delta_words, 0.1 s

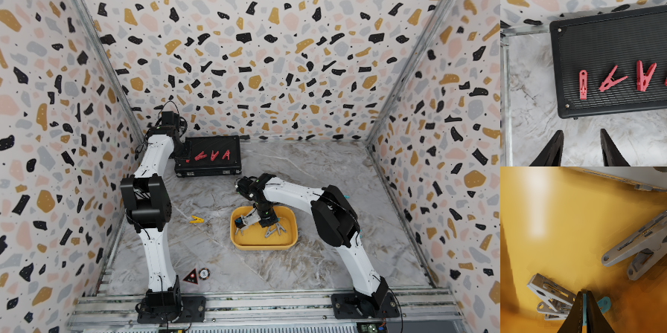R 82 857 424, 15 99 -1, -32 6 95, 3. L -262 724 658, -2 88 47, 100 4 -2, 41. Camera 879, 1 77 64, 100 -2 0

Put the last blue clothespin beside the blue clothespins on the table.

R left 5 up 53 near 1 cw 2 close 3 L right 0 tipaway 0 open 1
